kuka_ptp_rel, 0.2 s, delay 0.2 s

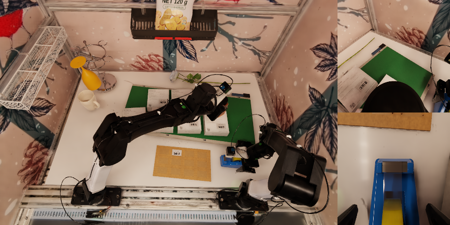R joints -22 81 35 -52 -21 -112, 170 -307 34, -1 38 -93, 100 0 -1, 93. L joints -56 118 101 -10 2 1, 336 -205 238, 46 -75 -47, -85 -53 1, 42. Camera -128 10 886, 54 1 -84, 3 -100 1

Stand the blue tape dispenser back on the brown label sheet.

R: PTP_REL {A1 0.11, A2 -0.67, A3 -0.02, A4 -0.07, A5 0.11, A6 0.08}
R: GRIP(93.6)
L: PTP_REL {A1 0.04, A2 0.07, A3 0.23, A4 -0.41, A5 0.10, A6 0.04}
L: GRIP(0.4)
